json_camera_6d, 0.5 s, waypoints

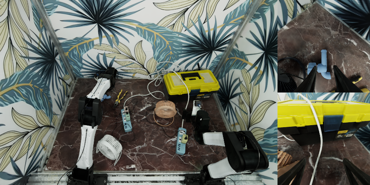R 340 113 937, 7 -48 87, 100 4 -5, 89. L -254 -17 1049, -42 22 88, 69 -55 47, 40. Camera 889, 2 -62 -78
{"right": {"position": [0.340, 0.113, 0.937], "rotation": [0.015, -0.876, -0.482, 0.998, 0.044, -0.050], "gripper": 0.089}, "left": {"position": [-0.254, -0.017, 1.049], "rotation": [-0.585, -0.807, -0.083, 0.691, -0.550, 0.469], "gripper": 0.040}}

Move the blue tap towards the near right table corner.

{"right": {"position": [0.340, 0.113, 0.937], "rotation": [0.015, -0.876, -0.482, 0.998, 0.044, -0.050], "gripper": 0.089}, "left": {"position": [-0.283, 0.004, 1.116], "rotation": [-0.585, -0.807, -0.079, 0.692, -0.548, 0.470], "gripper": 0.040}}
